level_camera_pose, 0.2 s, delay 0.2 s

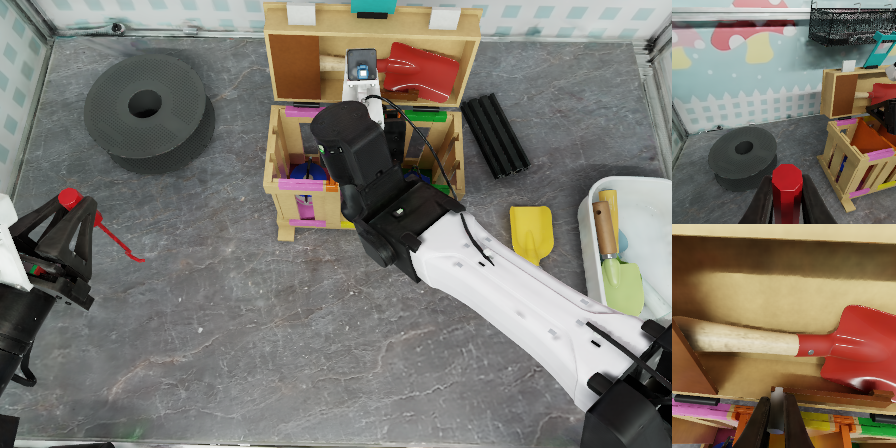R 25 533 355, -2 39 92, 100 -2 3, 12. L -268 443 173, 28 13 95, 96 0 -28, 18. Camera 729, -1 94 33, 100 1 0
R506633339498539592600498503012 L433611293528513595596500472018

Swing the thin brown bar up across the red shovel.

R511624340495541591600499506008 L433611293528513595596500472000
